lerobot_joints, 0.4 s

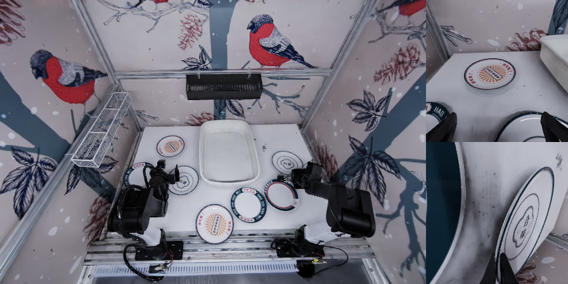R joints -18 87 30 9 -12 -103, 344 -375 29, 68 0 -73, 73 0 68, 7. L joints 1 90 11 69 0 1, 363 305 105, 98 1 -19, 0 -100 -4, 93. Camera -128 69 889, 64 -1 -77, -2 -100 -1
{"right_j1.pos": -17.7, "right_j2.pos": 87.1, "right_j3.pos": 30.3, "right_j4.pos": 9.3, "right_j5.pos": -11.7, "right_j6.pos": -103.4, "right_grip.pos": 7, "left_j1.pos": 1.5, "left_j2.pos": 90.0, "left_j3.pos": 10.9, "left_j4.pos": 68.7, "left_j5.pos": 0.4, "left_j6.pos": 1.1, "left_grip.pos": 100}

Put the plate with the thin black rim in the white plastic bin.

{"right_j1.pos": -17.6, "right_j2.pos": 77.0, "right_j3.pos": 37.3, "right_j4.pos": -10.2, "right_j5.pos": -11.0, "right_j6.pos": -103.5, "right_grip.pos": 0, "left_j1.pos": 1.5, "left_j2.pos": 90.0, "left_j3.pos": 10.9, "left_j4.pos": 68.7, "left_j5.pos": 0.4, "left_j6.pos": 1.1, "left_grip.pos": 100}
